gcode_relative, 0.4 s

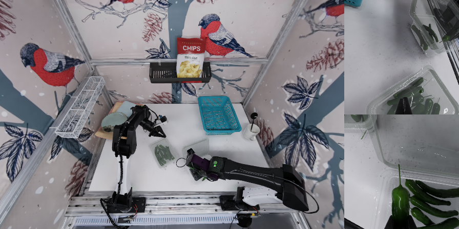R 154 -75 93, 34 17 -92, 49 -87 2, 11. L 357 105 124, -33 -79 -52, -91 11 41, 0. Camera -107 60 898, 64 -1 -77, -2 -100 0

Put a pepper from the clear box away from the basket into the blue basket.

T1 G91 G1 X-0.3 Y-0.1 Z-1.6 A-0.1 B0.1 C0.0 S10.0
